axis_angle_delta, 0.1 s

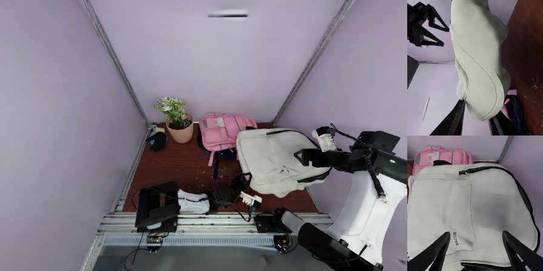R 225 -386 330, 66 4 -75, 4 -100 -1, 86. L 177 -154 205, 62 -78 -1, 1 3 -100, 32. Camera -51 61 790, 64 1 -77, 0 -100 -1

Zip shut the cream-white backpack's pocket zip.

right position: 0.0 0.0 0.0; gripper: 8.6
left position: -0.2 1.1 -0.7; rotation: -0.84 -0.20 -0.50 0.8; gripper: 0.0
